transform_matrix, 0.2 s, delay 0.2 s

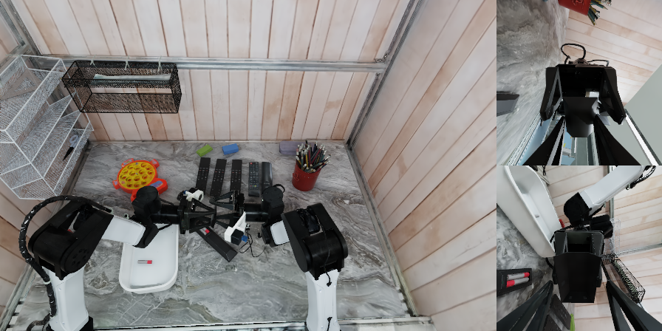R 345 -9 139, 0 100 0, 25 0 97, 75. L 321 -2 144, -3 -100 -1, 27 -2 96, 40. Camera -86 -97 879, 64 -1 -77, 2 -100 3
right matrix: -0.967 0.254 0.002 0.345 0.002 -0.003 1.000 -0.009 0.254 0.967 0.003 0.139; gripper: 0.075
left matrix: 0.962 0.273 -0.025 0.321 -0.022 -0.015 -1.000 -0.002 -0.274 0.962 -0.009 0.144; gripper: 0.040

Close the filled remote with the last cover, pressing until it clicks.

right matrix: -0.969 0.248 0.004 0.347 0.003 -0.004 1.000 -0.015 0.248 0.969 0.003 0.139; gripper: 0.076
left matrix: 0.963 0.268 -0.007 0.325 -0.006 -0.005 -1.000 0.008 -0.268 0.963 -0.003 0.146; gripper: 0.034
